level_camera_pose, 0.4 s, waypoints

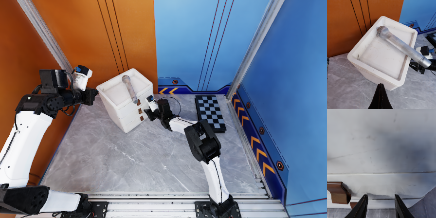R -106 686 582, -68 36 64, 69 2 72, 41. L -311 432 468, 27 55 79, 95 0 -32, 0. Camera 795, -1 76 65, 100 1 0
R474672395432536564569502572041 L422608367527555579595500468000

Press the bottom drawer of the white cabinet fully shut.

R476682391430533564568501574041
